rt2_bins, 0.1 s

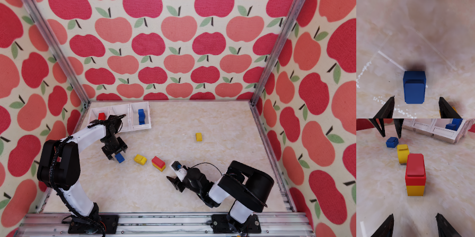R 211 -31 41, 55 72 -42, 80 -61 0, 56. L 313 256 44, 0 -1 -100, 66 -75 0, 61. Camera -132 -66 873, 64 1 -77, 0 -100 -1

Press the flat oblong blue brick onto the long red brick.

0 128 128 128 128 128 128 105 128 128 126 128 127 128 87
